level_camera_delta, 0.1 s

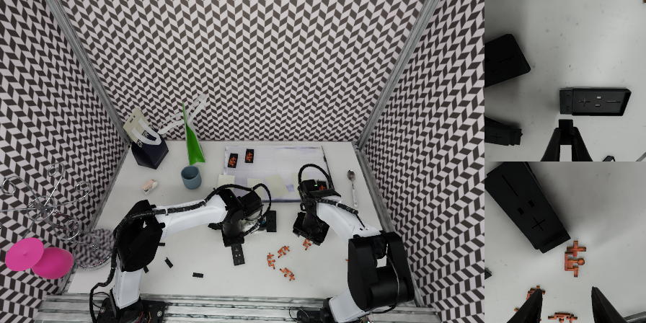R 209 826 339, 0 100 -2, 86 -2 -52, 46. L -48 831 336, -2 100 0, 21 0 -98, 12. Camera 881, -1 77 64, 100 2 0

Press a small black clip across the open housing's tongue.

R510501499502502500499 L506497499500499500493
